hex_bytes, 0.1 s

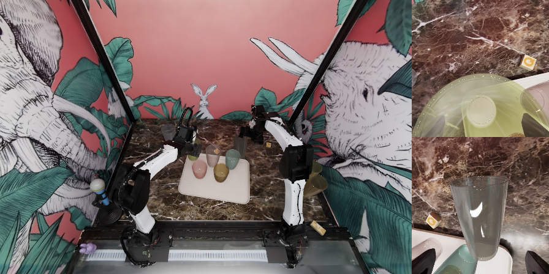R 245 760 601, -24 95 20, 94 28 -17, 90. L -66 751 541, 22 78 59, 93 0 -36, 81. Camera 882, 1 77 63, 100 -1 0

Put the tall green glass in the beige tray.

81781581D8008008000008008008008008008002D0
